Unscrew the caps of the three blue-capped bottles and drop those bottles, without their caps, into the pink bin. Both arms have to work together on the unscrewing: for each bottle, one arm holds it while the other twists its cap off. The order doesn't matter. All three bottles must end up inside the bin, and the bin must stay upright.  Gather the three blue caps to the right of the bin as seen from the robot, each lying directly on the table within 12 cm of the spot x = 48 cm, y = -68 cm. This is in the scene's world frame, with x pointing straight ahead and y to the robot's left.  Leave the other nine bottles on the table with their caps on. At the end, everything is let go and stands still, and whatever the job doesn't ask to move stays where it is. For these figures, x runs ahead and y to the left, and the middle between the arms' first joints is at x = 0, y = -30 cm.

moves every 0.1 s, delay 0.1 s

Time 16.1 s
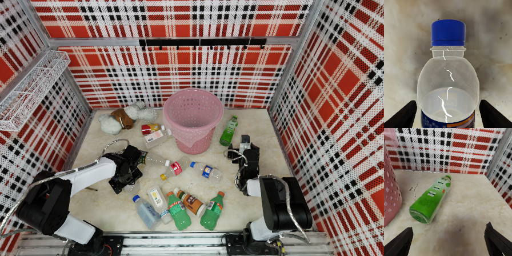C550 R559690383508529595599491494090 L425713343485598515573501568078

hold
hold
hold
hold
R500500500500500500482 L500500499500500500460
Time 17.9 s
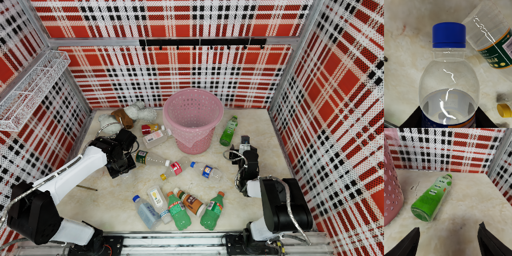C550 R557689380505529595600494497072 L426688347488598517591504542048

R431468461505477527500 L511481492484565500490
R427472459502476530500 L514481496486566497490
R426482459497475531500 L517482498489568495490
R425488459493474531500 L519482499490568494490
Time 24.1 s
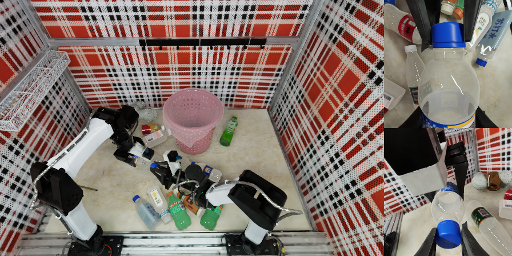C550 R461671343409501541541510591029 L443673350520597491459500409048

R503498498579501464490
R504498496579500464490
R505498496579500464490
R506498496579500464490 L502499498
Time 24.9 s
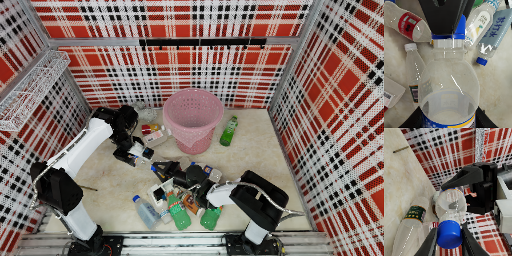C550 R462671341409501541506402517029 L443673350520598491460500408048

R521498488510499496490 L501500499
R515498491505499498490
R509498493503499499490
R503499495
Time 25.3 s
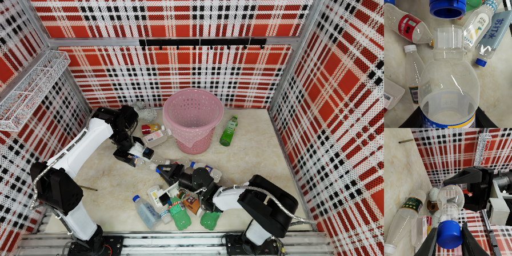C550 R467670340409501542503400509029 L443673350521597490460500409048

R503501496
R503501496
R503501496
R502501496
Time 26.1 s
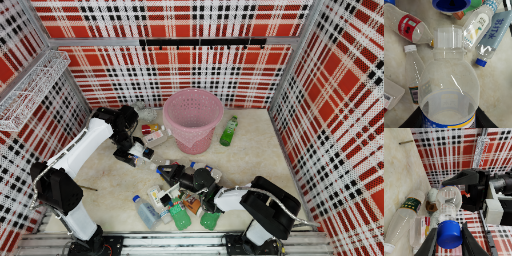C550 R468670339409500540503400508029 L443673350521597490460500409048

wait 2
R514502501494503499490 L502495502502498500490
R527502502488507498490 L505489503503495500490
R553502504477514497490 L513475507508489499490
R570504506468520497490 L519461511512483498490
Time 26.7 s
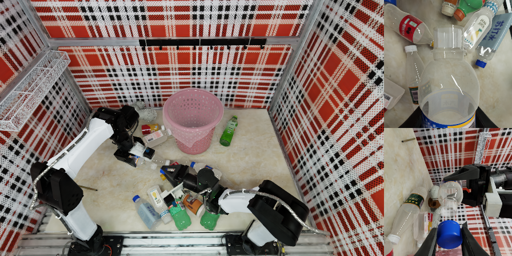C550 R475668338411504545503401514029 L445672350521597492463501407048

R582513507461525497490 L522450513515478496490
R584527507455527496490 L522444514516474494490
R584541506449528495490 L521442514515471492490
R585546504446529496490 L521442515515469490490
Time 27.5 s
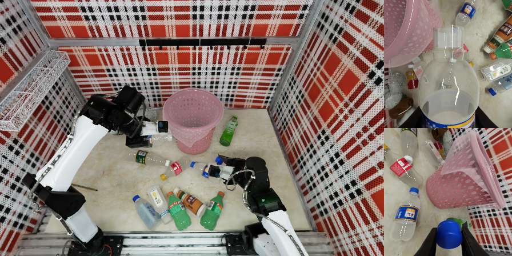C550 R535667350456546577537431562029 L462641357533589531512529405048

R564526522454536515490 L535465547513468475490
R560521531458538516490 L538468554513469472490
R552517543464541515490 L539471560513470469490
R552514552467545513490 L540472563514472467490
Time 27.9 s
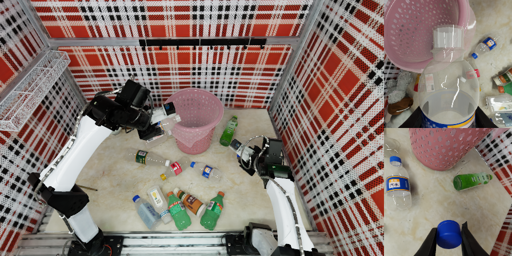C550 R555675362475574563569469565029 L472635368540578548544529415048

R547513561470547511490 L541476565513474466490
R545514566471549510490 L542479566512477465490
R542518566472550509490 L541483566511479465490
R539522563472550508490 L540485563510481466490
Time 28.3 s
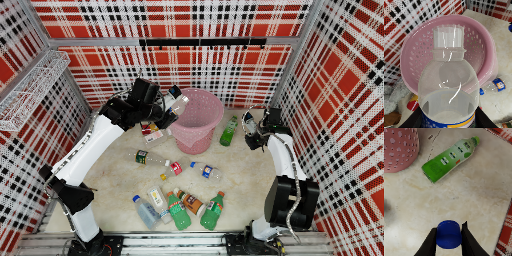C550 R569678387492588547594491534029 L484634384548562562568517429048

R534535555472547507490 L536490558509485471490
R530548546471543506490 L533495553507488475490
R519570523472532505490 L527504545505491483490
R510585505474521504490 L523507540504493488490
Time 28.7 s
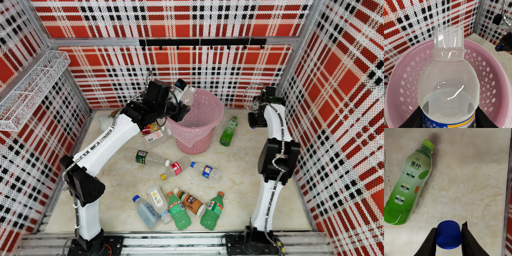C550 R579688412501595531600500495029 L494641397552553567578502438048

R503581488478513503490 L517503533505495492490
R501566490486507501490 L514498528506496494490
R501543496493505499490 L509491522507497495490
R502530499496503499490 L507487519507497496490
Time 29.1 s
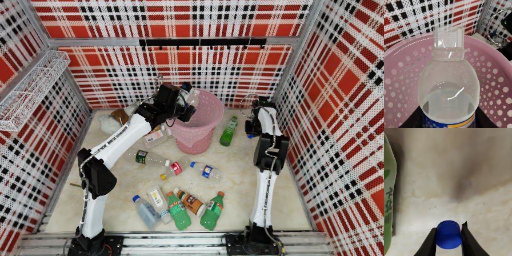C550 R579710408500599513599502486029 L498649404551555566580499440048

R502520501498502499490 L504484516508497496490
R501518499497502499490 L502483513508497496490
R501518496496502499490 L501485511507497497490
R501516496496502499490 L501485511507498497490
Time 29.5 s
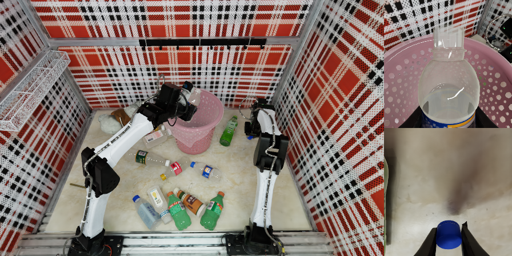C550 R580711410501599515599502485029 L499649405551554567580498440048

R501516495495501499490 L501485511507498497490
R501515495495501499490 L501485511507498497490
R500514495496501499490 L501486510507498497490
R500509496497501499490 L501488509505498498490
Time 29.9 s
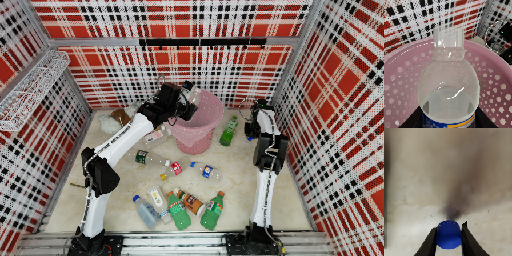C550 R580714409501599513599501485029 L500647406552551569580499440048

R499503497 L500492506504499499490
L499497504
R498500499 L499501501
R498500499 L499503499
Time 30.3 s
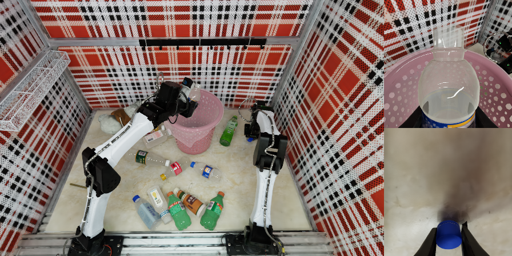C550 R581715409502599512599500484029 L500644408552547571581500441048

R498500499 L499505498
R498500499 L499505499
L499504499
L499503498
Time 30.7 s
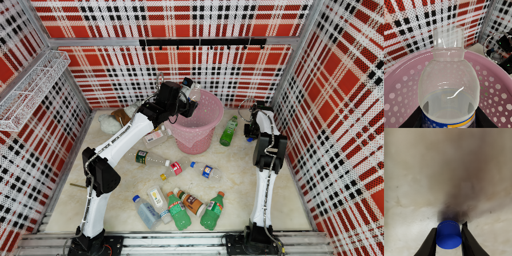C550 R580715409502599512599500484029 L500644408552547571581500441048

L499503498
L499503498
hold
L500497499
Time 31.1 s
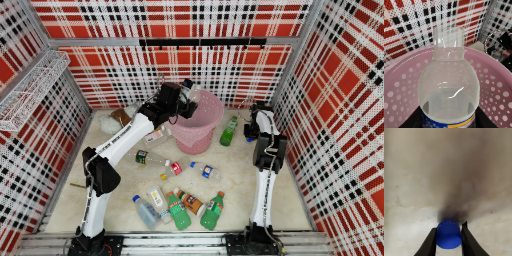C550 R580715409502599512599500484029 L500646408551549571581500441048

L500497499
L500497499
L499497499
L499497499
L500497499
R500499500500500501523 L500497499500500499540
R500499500500500501523 L500497499500500499540
R500499501500500500521 L499497499500499499535
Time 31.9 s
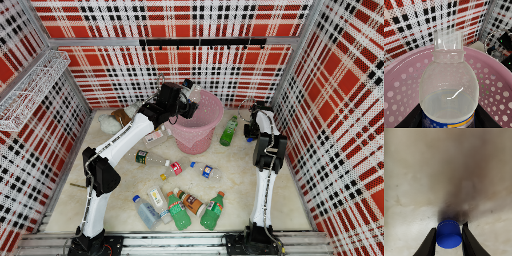C550 R580715408502599511599500484051 L500646408551549571581500441085

L499497499
R501499502 L499497499
R500499502 L499497500
R500499502 L499497500
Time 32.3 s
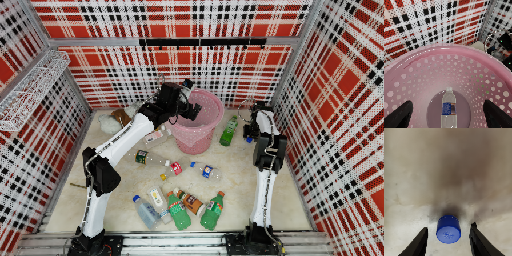C550 R580715408502599511599500484051 L500646408551549571581500441088

R500499503 L499497499
R500493502 L492492489
R500488502 L485488479
R500475500 L471482461501503503500
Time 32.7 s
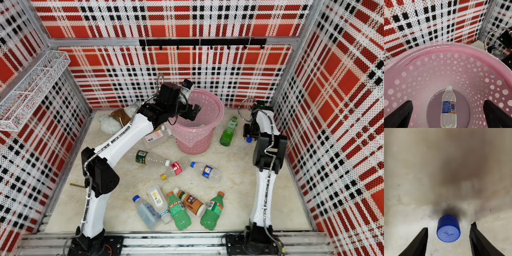C550 R580713409502599512599500484051 L498647404551551570581500441088

R500464498 L462475449502505506500
R500455493504502501500 L456482440503512513500
R499453485509504502500 L454492435502517520500
R498452475515508503500 L454511433500522528500
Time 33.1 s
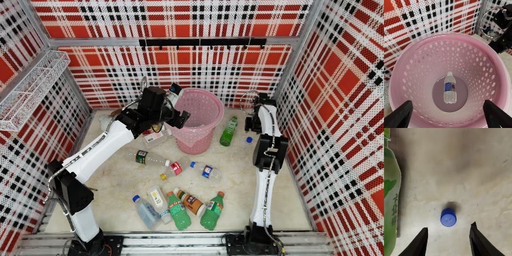C550 R580703408502599514599500483051 L484636385552552568577508436088

R499437479527510503500 L454525433497525532500
R498432482538512502500 L472547434496531539500
R498438482543512502500 L489562435495536543500
R496452478543511503500 L518575451495538542500
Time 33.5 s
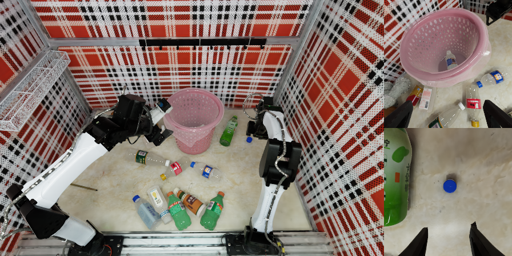C550 R577690393502594533597507475051 L473640366549566557554529421088

R494461479542510504500 L539582465495537539500
R494466477541509504500 L550583482496534535500
R493465476541508504500 L553582491496531533500
R493464474541507504500 L555572495498530529500
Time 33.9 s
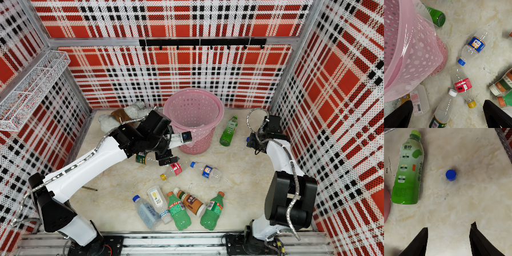C550 R574686378503580560593519470051 L488664356539585536510535407088

R493463473541506504500 L556564495500531526500
R494464477537505503500 L553561494499531524500
R494466480533504503500 L549563492498530524500
R496470489526502502500 L534554492497524521500
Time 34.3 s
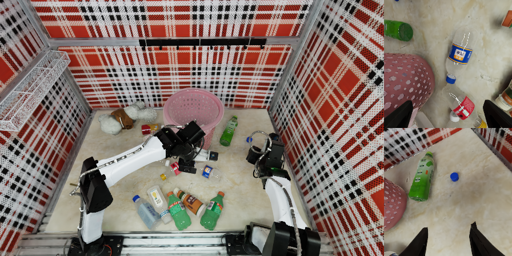C550 R571681365504559581591532472051 L509681356530591527475535410088

R498476494520501502500 L520544491497519518500
R500482500514501501500 L504529491496512514500
R500486502510500500500 L497518494497507510500
R501488503508500500500 L493516494497505508500
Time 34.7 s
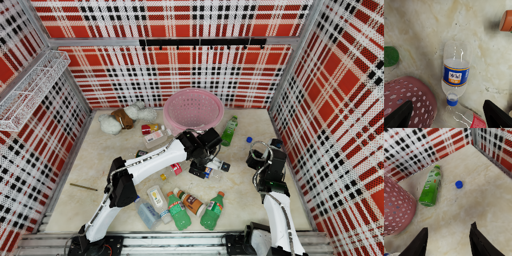C550 R570677363505550587590536474051 L516688355525594523459532414088

R501489502508500500500 L494518494496503507500
R501489502507500500500 L494518494496503507500
R501490502507500499500 L494518494496502507500
R500491502506500499500 L496516495496502506500
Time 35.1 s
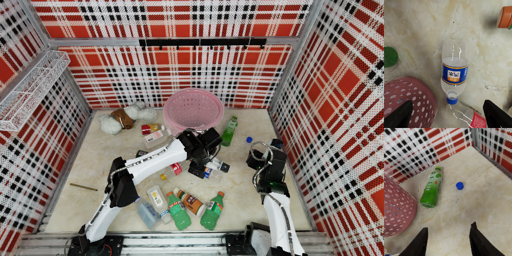C550 R570676364504548588589537475051 L515689354522595522457530415088

R500493502505500499500 L498512497497501504500
R500496501 L500505498
R500498500
L502497499
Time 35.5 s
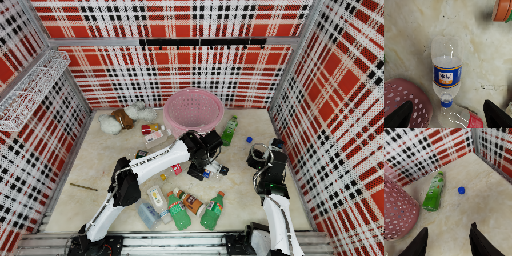C550 R570674364505543590590538477051 L514693354518596519455526414088

L502498499
L502499499
hold
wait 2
L502507503500501499486
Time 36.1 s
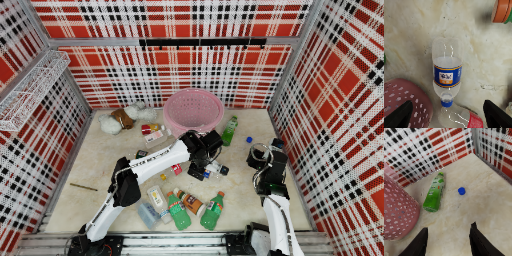C550 R570674364505543590590538477051 L514692353518596519455526415088

L503514506500501499486
L506529509500502499492
L507544512
L508552512
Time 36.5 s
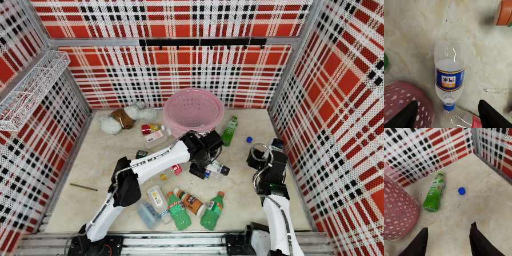C550 R570674364505543590590538477051 L516696354520596520454527416075

L509551512
L506537511
L504525510
L502514508
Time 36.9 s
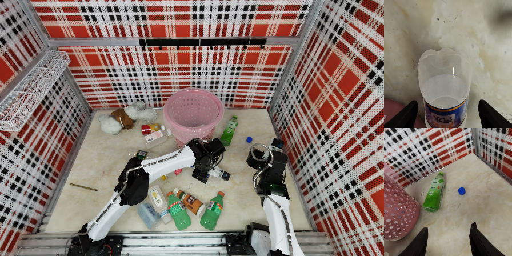C550 R570674364505543590590538477051 L519709356519596518452526416075

L499510507
L497510506
L496511505
L495511505
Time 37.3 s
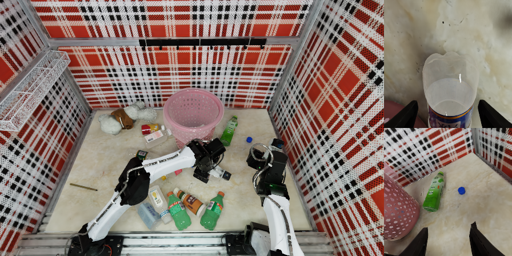C550 R570675364505543590590538477051 L520708356521596520453527416075

L495511504
L495510504
L496507502
L499503501
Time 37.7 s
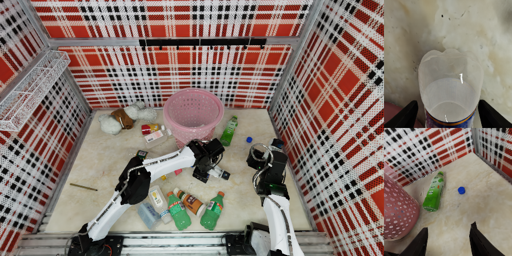C550 R570675364505544590590538477051 L518711358520596519453526416075

hold
hold
hold
hold
R501500501500500500520 L500499499500500500460
